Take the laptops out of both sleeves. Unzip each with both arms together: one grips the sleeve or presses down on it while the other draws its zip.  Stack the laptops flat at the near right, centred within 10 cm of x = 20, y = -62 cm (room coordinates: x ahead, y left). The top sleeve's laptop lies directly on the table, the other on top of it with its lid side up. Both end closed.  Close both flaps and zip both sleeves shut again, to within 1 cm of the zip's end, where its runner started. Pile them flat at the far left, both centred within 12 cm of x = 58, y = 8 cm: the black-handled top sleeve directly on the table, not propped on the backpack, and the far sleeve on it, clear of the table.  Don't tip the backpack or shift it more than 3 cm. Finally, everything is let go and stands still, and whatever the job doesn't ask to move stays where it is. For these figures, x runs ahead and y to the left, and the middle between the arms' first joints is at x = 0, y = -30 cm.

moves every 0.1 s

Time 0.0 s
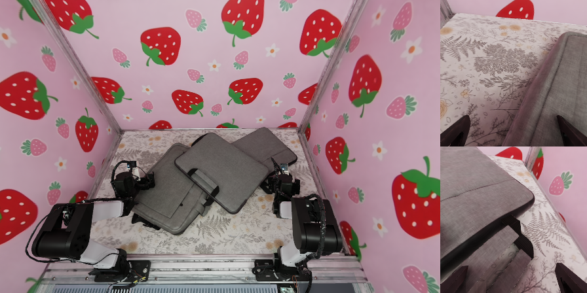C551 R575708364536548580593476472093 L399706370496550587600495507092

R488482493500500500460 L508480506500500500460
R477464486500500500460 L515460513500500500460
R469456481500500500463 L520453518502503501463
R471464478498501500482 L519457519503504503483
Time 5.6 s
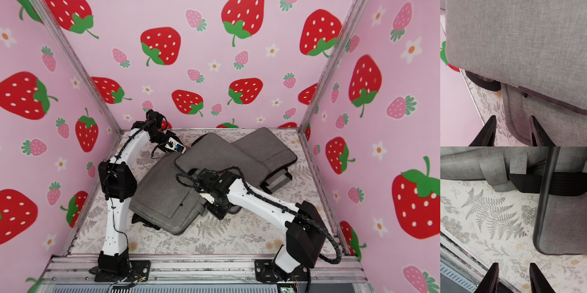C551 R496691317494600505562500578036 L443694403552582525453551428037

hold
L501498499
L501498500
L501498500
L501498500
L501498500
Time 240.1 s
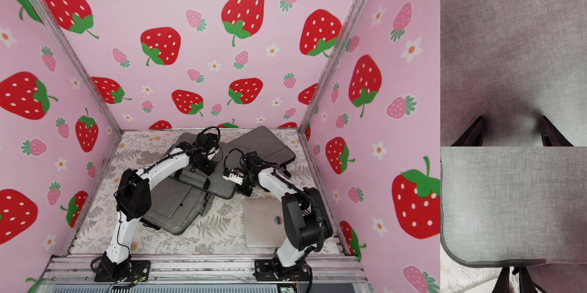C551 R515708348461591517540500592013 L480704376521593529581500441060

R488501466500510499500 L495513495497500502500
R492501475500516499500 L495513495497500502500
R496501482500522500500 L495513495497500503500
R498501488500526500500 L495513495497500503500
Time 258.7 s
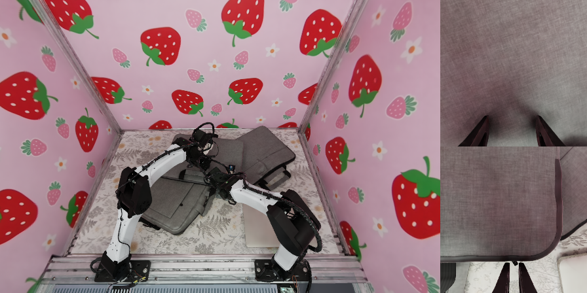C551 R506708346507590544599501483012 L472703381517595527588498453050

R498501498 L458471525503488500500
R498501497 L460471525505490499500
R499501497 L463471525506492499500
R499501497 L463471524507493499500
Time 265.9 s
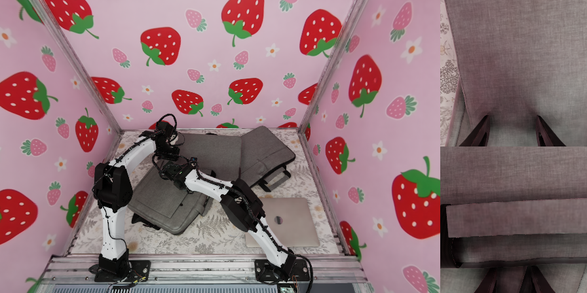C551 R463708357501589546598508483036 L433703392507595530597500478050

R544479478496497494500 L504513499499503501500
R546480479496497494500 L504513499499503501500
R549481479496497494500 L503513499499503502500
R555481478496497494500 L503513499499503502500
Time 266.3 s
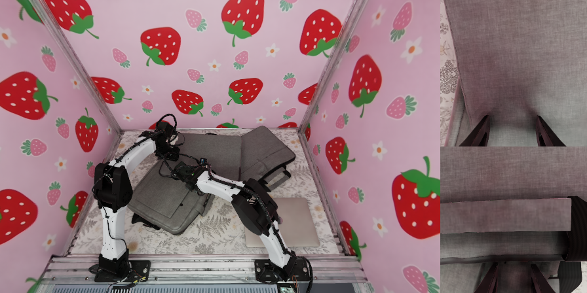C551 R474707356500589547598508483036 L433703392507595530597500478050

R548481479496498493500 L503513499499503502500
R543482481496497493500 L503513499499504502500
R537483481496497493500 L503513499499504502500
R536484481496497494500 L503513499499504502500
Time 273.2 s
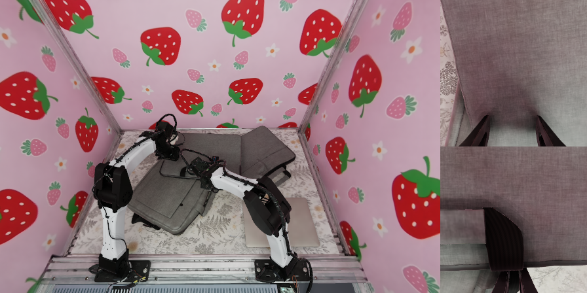C551 R488708357507591541599499487013 L433703393507595531597500478050

R464499504 L503513497498503502500
R460499503 L503513497498503502500
R457499503501497501500 L503513497498503502500
R455499503502496501500 L504513497497504501500
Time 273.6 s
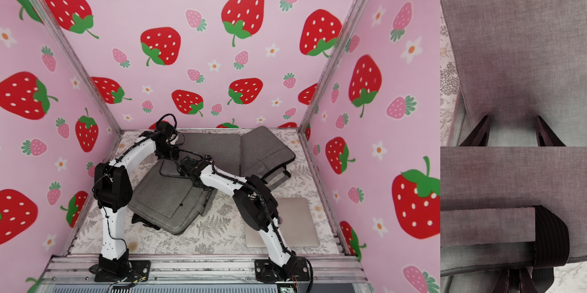C551 R479708359509591540599497485013 L433703393506595531598501478050

R454499503502496502500 L504513496497504501500
R466500502502496502500 L504513496497504501500
R468500502502497503500 L504513496497504501500
R468500502502496503500 L505513496497504501500
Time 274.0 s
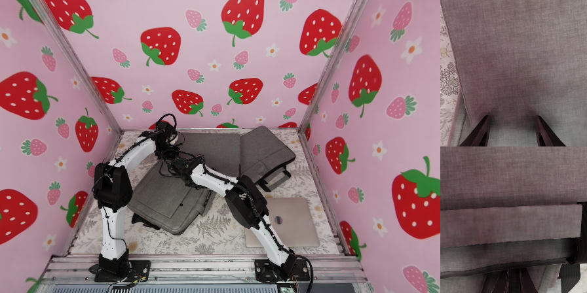C551 R472708360510591540599496484013 L433703393506595531598501478050

R465500502502496503500 L505513496497504501500
R469500502502495503500 L505513496497504501500
R471500501502495503500 L505513495497504501500
R472500501502494503500 L506513495497504501500
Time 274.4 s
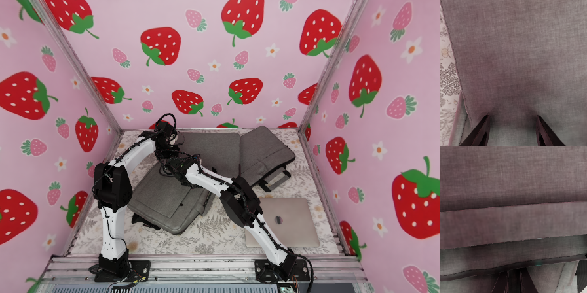C551 R467708360511591540598496483013 L432703394506595532598501478050

R472500501502494503500 L506513495497504501500
R472500501503494503500 L506513495497504501500
R473500501503494503500 L506513494497504501500
R473500501503494503500 L506513494497504501500
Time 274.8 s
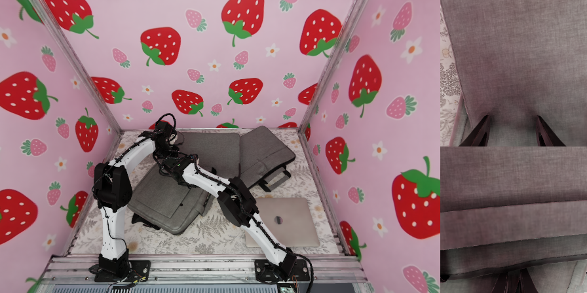C551 R464708361511591540598496483013 L432703394506595532598501479050

R474500500502494503500 L506513494497504501500
R477500500502494503500 L506513494497504501500
R480500500502494503500 L506513494497504501500
R481500499502494503500 L506513494496504501500
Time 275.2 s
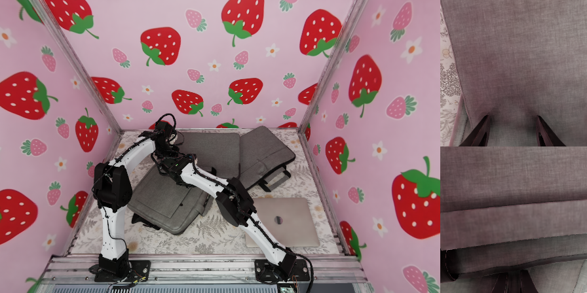C551 R463708361511591540598496483013 L432703394506595532598501479050

R481500499502494503500 L506513494496504501500
R481500500503494503500 L506513494497504501500
R481500499503494503500 L507513494497504501500
R482500500502494503500 L507513494496504501500
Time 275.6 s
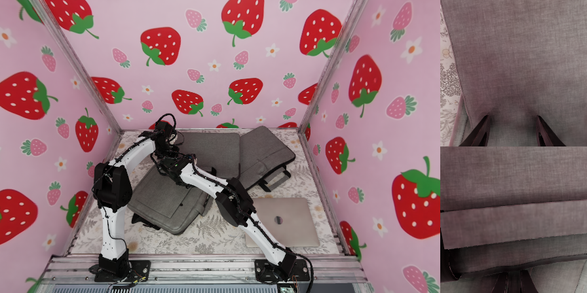C551 R462708361511591541599495483013 L432703394506595532598501479050

R484500500502494503500 L506513494496504501500
R486500500501495503500 L506513494497504501500
R490500500501497503500 L506513494496504501500
R493500499 L506513494496504501500
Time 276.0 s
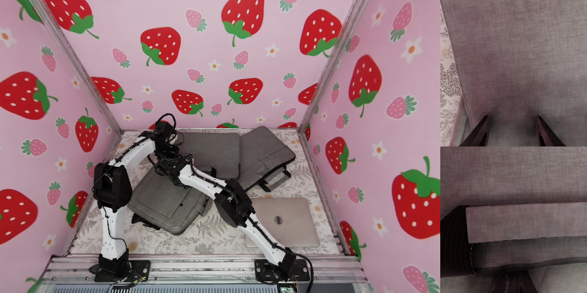C551 R459708361508590543599497488013 L432703394506594532598501479050

R497500499 L506513494496504501500
L506513494496504501500
R503500499 L507513494496504501500
R505500499 L506513494496504501500
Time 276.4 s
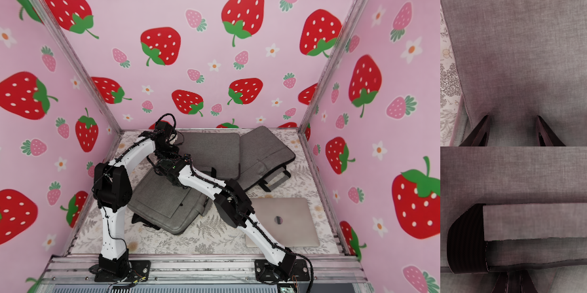C551 R457708361505590543599499490013 L432703394506595532598501479050

R506500499 L506513494496504501500
R506500499 L506513494496504501500
R506500499 L507513494497504501500
R506500498 L507513494497504501500
R506500498 L506513494496504501500
R506501498499502499490 L501499496498502501486
R506501498 L497484498499501501486
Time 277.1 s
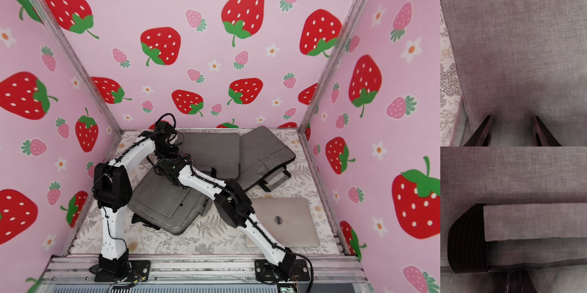C551 R456708361505590543599500490012 L432703394506595532598501478040

R506501498 L494473500500500501492
R506501498 L482469495
R506501498 L471466492504501500500
R506501498 L463462490506501500500
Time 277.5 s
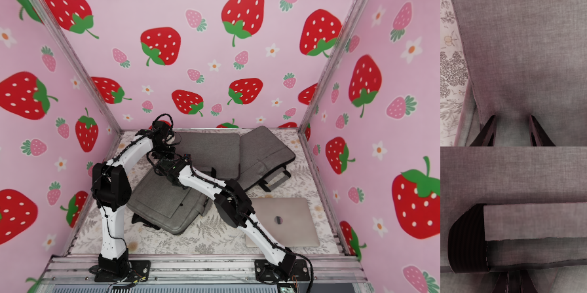C551 R456708361504590543599501489012 L427703390506597525598499480036

R505500491 L463461481508503500500
R503499484499499498490 L470461478511506500500
R501498479 L479459478514509500500
R500499475499498497490 L487460480516511500500
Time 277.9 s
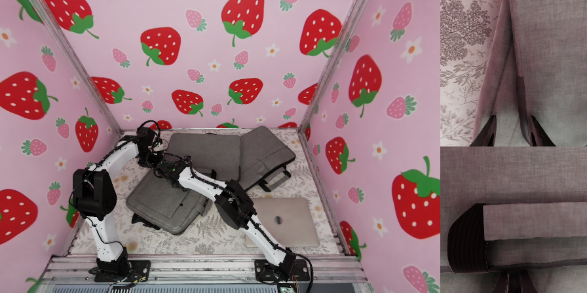C551 R456708358504590544599502488012 L415703376506598518598498480036

R498499475499497497490 L491461482519512499500
R498499475499497497490 L494461483520513499500
R498499475499496497490 L498458486522513498500
R498499474499495497490 L500455490525513498500
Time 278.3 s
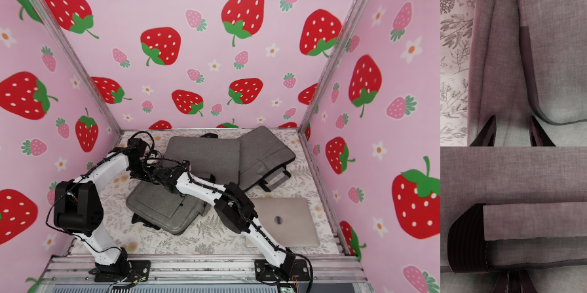C551 R455708351503590544599502488012 L411704360507599515596497472036

R498499474499495497490 L501456490525513497500
R498499474499495497490 L502458488524512498500
R498498474499495496490 L502460488524512498500
R498498474499495497490 L503462487523512498500
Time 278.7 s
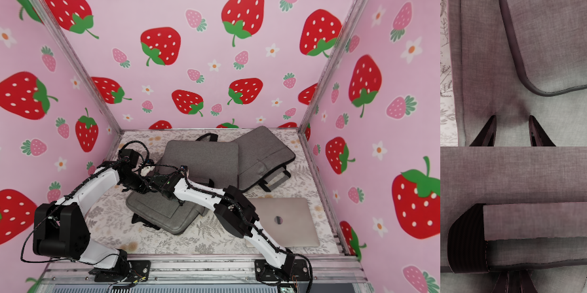C551 R454708344502590543599502490012 L410702346510598519594497465036

R498498474499495497490 L503464486523511498500
R499499474499495497490 L504465486522511498500
R498498476499496497490 L504467487521510498500
R499498481499496497490 L504468498520509498500
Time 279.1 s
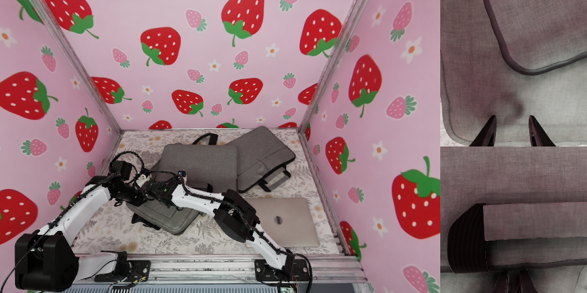C551 R452708338502590544600502492012 L409701334513597523591497459036

R501498488499496497490 L504471500519508499500
R503498492499497497490 L505472501518507499500
R503498495499497497490 L505473500517507499500
R503498495499497497490 L505471503518506499500
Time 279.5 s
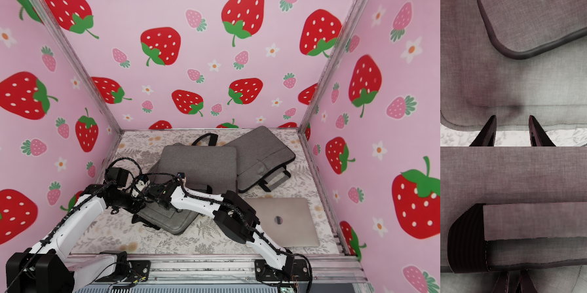C551 R452708337502590544600502492012 L409700327514596524590497456036

R503498495499497497490 L504472506517506499500
R503498495499497497490 L504474508517506499500
R503498496499497497490 L504474510517505499500
R503498496499497497490 L504474510517505499500
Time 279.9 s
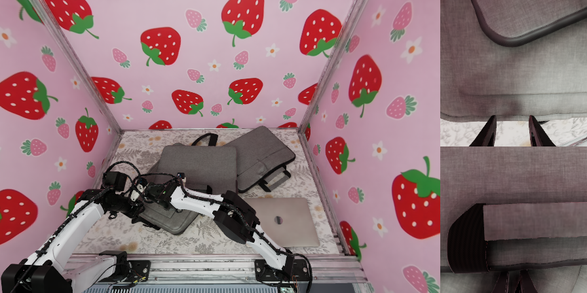C551 R452708336502590543600502492012 L409700324515596524589497454036

R503498496500497497490 L504474510517505499500
R503498497500497497490 L504474511517505499500
R503499498500498497490 L504474514517505499500
R502499500 L504474517517504499500
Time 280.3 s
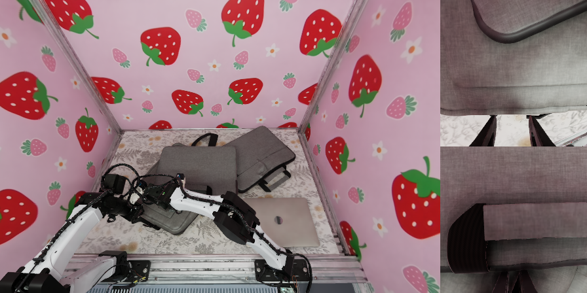C551 R452708335502590543600500494012 L409700321516596524588497453036

R502499501 L504474519517504499500
L503474519517504499500
L503474519517504499500
L503474520517504499500
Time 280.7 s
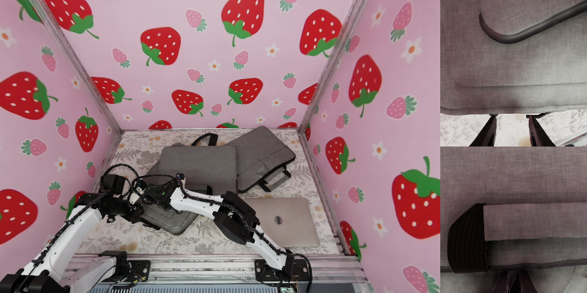C551 R453708335503590543600499494012 L409700321516596525588498453036

L503476519515503499500
L503481517512502499500
L502486514509501500500
L501490510506501500500
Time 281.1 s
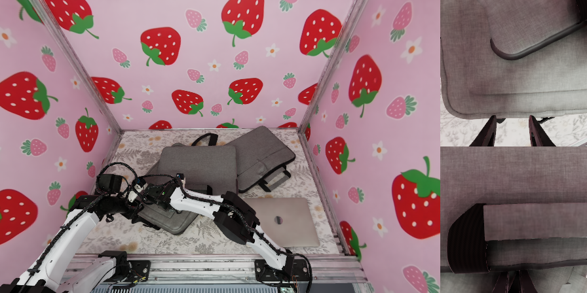C551 R453707335503590543600499495012 L410695325518592535587502451036

L501495505
L501498502
hold
hold
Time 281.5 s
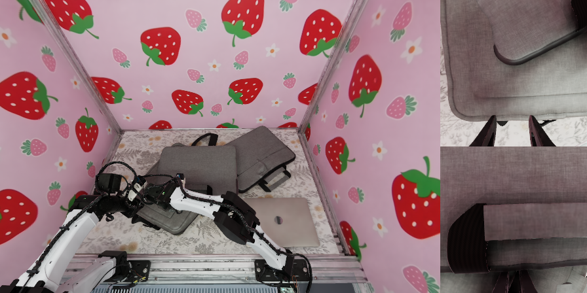C551 R453707335504590543600499495012 L410694326518591537587504450036

hold
R499500502500500501540
R499500501500500501540
R498500503501501502538
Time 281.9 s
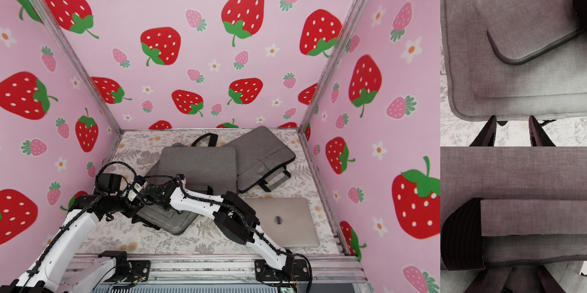C551 R454708334506591541600495497053 L410694326518591537587504450036

R494499505502502504512
R493499505502503505506
R494499505502503504500
R495499504502502504500
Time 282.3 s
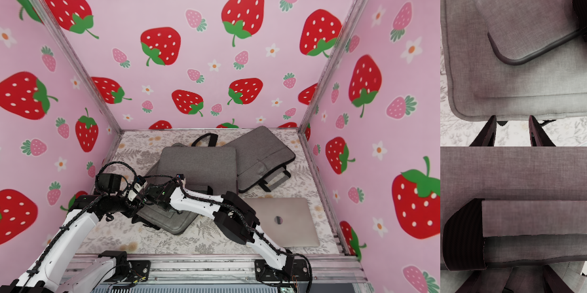C551 R454708334505591542600496497061 L410694326518591537587504450036

R496499503502502503500
R499493498
R503487493
R516479493499497499500
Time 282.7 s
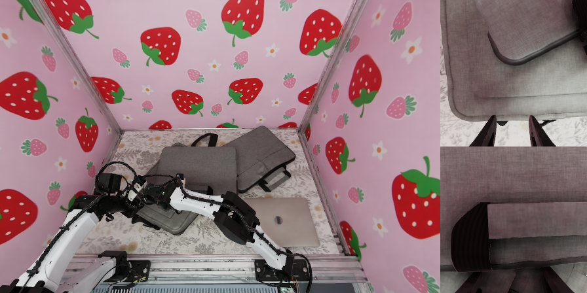C551 R453707334503591542600499495061 L410694326518591537587504450036

R528470493498494499500
R529471494498493499500
R529476500496486498500
R532487507493481496500
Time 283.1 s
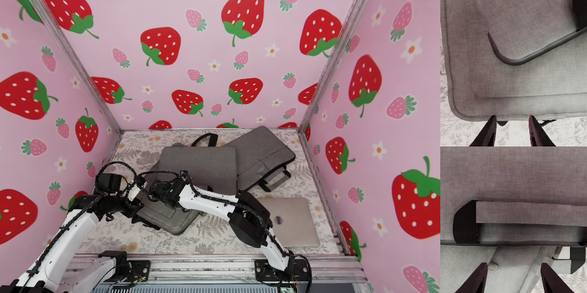C551 R461698333499591541600500502061 L410694326518591537587504450036

R535496514491476494500
R532495519490472495500
R523494522491472497500 L514500500499496500500
R517494521492473498500 L529501501500492500500
